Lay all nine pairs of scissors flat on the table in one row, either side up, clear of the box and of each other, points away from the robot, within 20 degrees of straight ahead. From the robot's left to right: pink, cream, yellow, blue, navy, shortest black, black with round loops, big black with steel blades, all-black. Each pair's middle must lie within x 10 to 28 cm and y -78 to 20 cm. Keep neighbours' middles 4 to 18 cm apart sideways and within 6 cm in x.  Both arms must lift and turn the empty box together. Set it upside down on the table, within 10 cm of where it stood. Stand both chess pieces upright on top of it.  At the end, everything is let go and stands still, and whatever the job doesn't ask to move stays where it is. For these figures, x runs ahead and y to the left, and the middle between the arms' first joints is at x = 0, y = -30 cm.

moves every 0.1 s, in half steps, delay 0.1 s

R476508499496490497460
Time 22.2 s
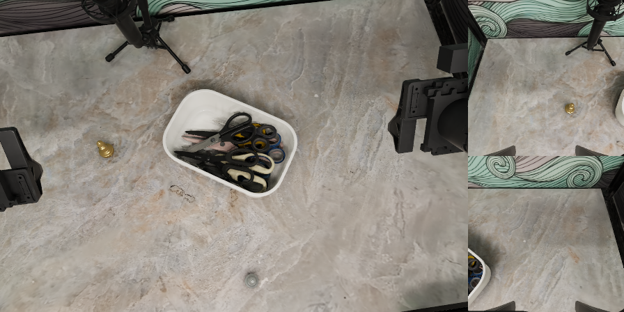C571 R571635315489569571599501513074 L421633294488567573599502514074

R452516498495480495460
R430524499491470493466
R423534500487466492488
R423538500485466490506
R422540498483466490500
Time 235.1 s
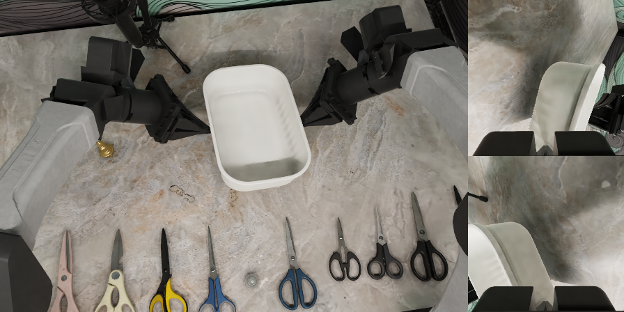C571 R531664326435576504570563465000 L490658321572566521552427545000

R444460482494490533500 L525532481488506496500
R444460482492490531500 L527532481488506496500
R444460482492490531500 L527532479488506496500
R446460483492490531500 L527532479488506496500
R446462483492490531500 L527534479488506496500
R446464483492490531500 L527538479488506496500
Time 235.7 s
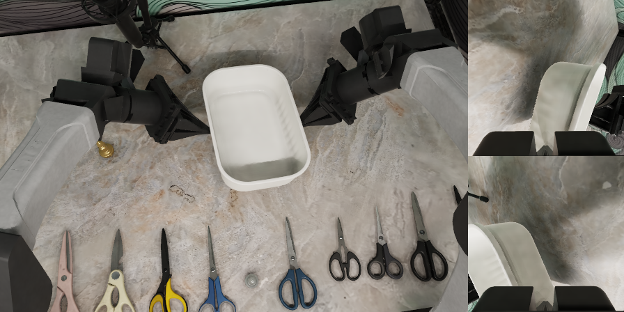C571 R531664326434575505570563466000 L490658321572566522553428545000

R446472483492490531500 L527546479488506496500
R446480481492490531500 L527554479489508494500
R446490481492490531500 L529562480489508494500
R446494479490490531500 L529568478487508494500
R446498479490490531500 L530572474487508494500
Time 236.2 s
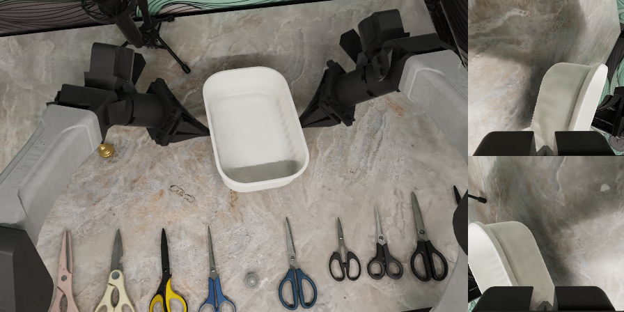C571 R531666326434575505570563466000 L490663321572566522553428544000

R446498479490490531500 L528570473487508494500
R446498479490490531500 L530568474487508494500
R446498479490490531500 L530566474489508494500
R446496479490490531500 L530558474489508494500
R448496479490490531500 L530552472489508492500
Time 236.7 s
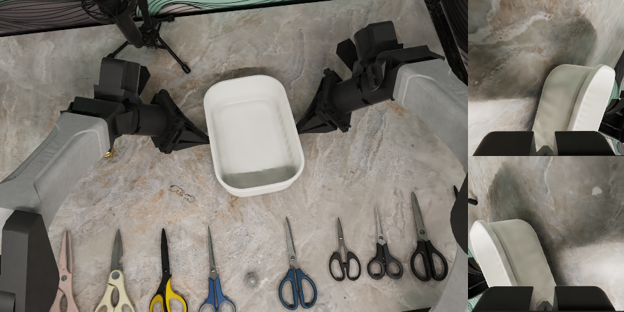C571 R531672326433574505569564467000 L489672321571567522554429545000

R448492479488492529500 L532542472491508493500
R450488479488492527500 L534534472489508490500
R458490480489490525500 L526528471487508492500
R466494481489490525500 L520524472487508494500
R482500485489490525500 L511518475487508494500
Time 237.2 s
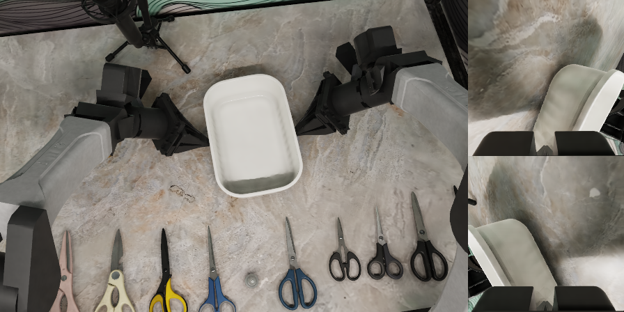C571 R531674326432573505568566467000 L489675321572566522553428544000

R495504489489492523500 L501512476489508494500
R509504495491492521500 L490506481491506495500
R522502503496494518500 L481502487495504495500
R519498511500496514500 L480502495
R522496519505500511500 L474502501
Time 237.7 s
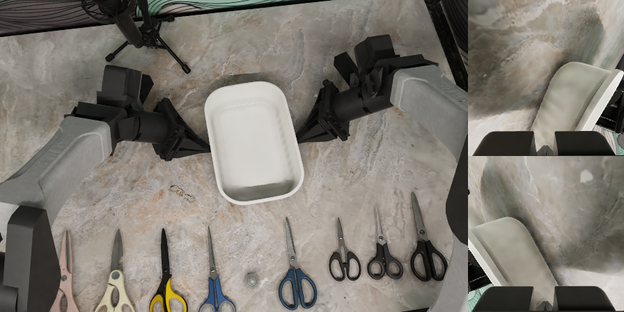C571 R531676322426568497564568465000 L490674317574565516553429546000

R525500524505500507500 L469502502
R523502521530480504500 L471504504525518509500
R519504523554460503500 L471504508550536515500
R513502524584436503500 L474502515582562521500
R511502522604418504500 L476502517604578526500
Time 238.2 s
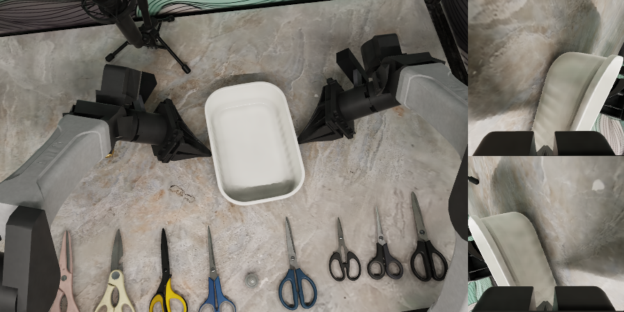C571 R534676323424565498564574482000 L489674316575564513558425531000

R508502519617406503500 L476506517617588528500
R506494519627400503500 L480510512621594530500
R507484523633398503500 L480502512627596533500
R509478523635398504500 L476494515629596531500
R511482526635396504500 L472496514631596533500
